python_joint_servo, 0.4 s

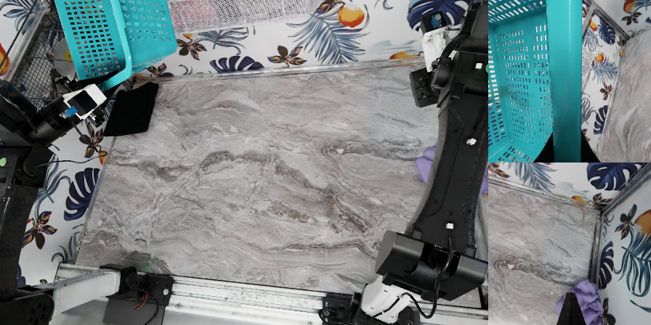R joints -16 103 119 -67 -8 -28, 440 -412 303, 63 -4 -78, 18 -97 19, 0. L joints -1 73 86 -20 40 61, 373 190 455, 75 -65 -10, -43 -37 -82, 11. Camera 12 -210 843, 41 26 -88, 11 -97 -24
right.servo_j([-0.287, 1.801, 2.072, -1.167, -0.144, -0.494])
right.gripper.move(0.000)
left.servo_j([-0.025, 1.281, 1.498, -0.341, 0.698, 1.056])
left.gripper.move(0.011)

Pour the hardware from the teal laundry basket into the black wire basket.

left.servo_j([-0.174, 1.226, 1.398, -0.469, 0.569, 1.145])
left.gripper.move(0.000)
